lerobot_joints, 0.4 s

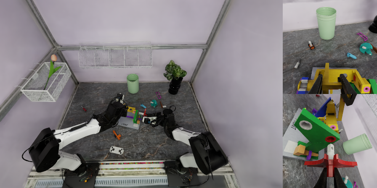R joints 20 78 23 32 -31 -61, 307 -106 120, 58 74 -34, 67 -20 71, 14. L joints -45 84 52 0 -28 -16, 352 60 183, 85 -21 -49, -23 -97 0, 27. Camera -117 -55 878, 63 -1 -77, -2 -100 0
{"right_j1.pos": 19.6, "right_j2.pos": 78.3, "right_j3.pos": 22.8, "right_j4.pos": 32.3, "right_j5.pos": -30.8, "right_j6.pos": -60.9, "right_grip.pos": 16, "left_j1.pos": -45.5, "left_j2.pos": 83.7, "left_j3.pos": 52.2, "left_j4.pos": -0.5, "left_j5.pos": -28.4, "left_j6.pos": -15.6, "left_grip.pos": 30}

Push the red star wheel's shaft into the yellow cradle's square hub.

{"right_j1.pos": 19.6, "right_j2.pos": 78.3, "right_j3.pos": 22.8, "right_j4.pos": 32.3, "right_j5.pos": -30.8, "right_j6.pos": -60.9, "right_grip.pos": 0, "left_j1.pos": -45.5, "left_j2.pos": 83.9, "left_j3.pos": 52.0, "left_j4.pos": -0.9, "left_j5.pos": -27.3, "left_j6.pos": -15.6, "left_grip.pos": 0}
